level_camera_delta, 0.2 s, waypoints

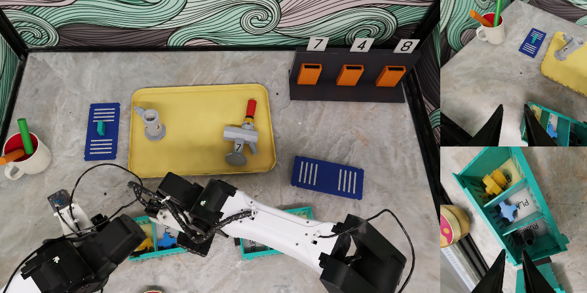R -56 831 172, -22 97 -6, 33 14 93, 27. L -260 759 185, -31 73 61, 85 -7 52, 36. Camera 901, 0 90 43, 100 0 0

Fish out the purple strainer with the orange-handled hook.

R493455509502502501540 L474504517510485500500
